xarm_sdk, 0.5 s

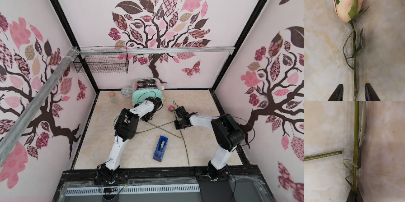R 335 -161 16, 32 6 -95, 18 -98 0, 2. L 395 114 46, 20 36 -91, 85 -53 -2, 28. Camera -128 70 884, 64 -2 -77, -3 -100 0
right.set_servo_cartesian([335.5, -160.9, 15.6, 179.9, -18.9, 10.4])
right.set_gripper_position(19)
left.set_servo_cartesian([395.2, 114.4, 46.1, -178.7, -24.3, 57.3])
left.set_gripper_position(250)

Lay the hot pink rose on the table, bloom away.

right.set_servo_cartesian([332.2, -163.5, 17.2, 179.8, -18.6, 9.7])
right.set_gripper_position(0)
left.set_servo_cartesian([396.6, 113.8, 48.2, -179.2, -24.3, 57.4])
left.set_gripper_position(246)
